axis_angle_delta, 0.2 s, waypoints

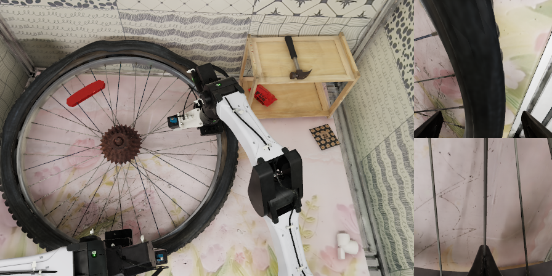R 466 -67 103, 19 16 -97, 95 22 22, 3. L 92 122 62, 23 -2 -97, -97 -12 -23, 92. Camera 5 -56 881, 48 -3 -88, 2 -100 4

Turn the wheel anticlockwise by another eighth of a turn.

right position: 0.0 0.2 0.1; rotation: -0.19 -0.29 0.94 0.4; gripper: 0.0
left position: -0.1 0.1 -0.1; rotation: 0.06 0.07 -1.00 1.3; gripper: 5.2
